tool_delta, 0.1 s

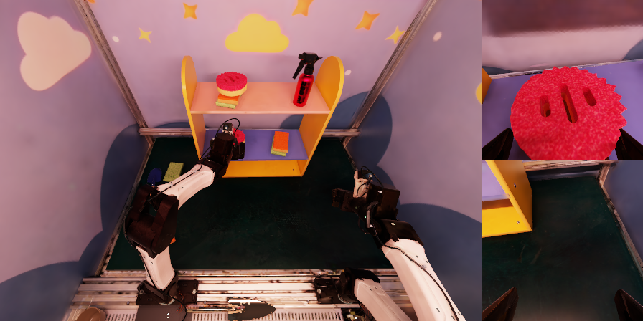R 406 623 345, 11 62 78, 99 0 -14, 97. L -42 591 575, 14 39 91, 99 0 -15, 97. Camera 799, 1 78 63, 100 -1 0

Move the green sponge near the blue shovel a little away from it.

R500500500500500500501 L494490448500501499501
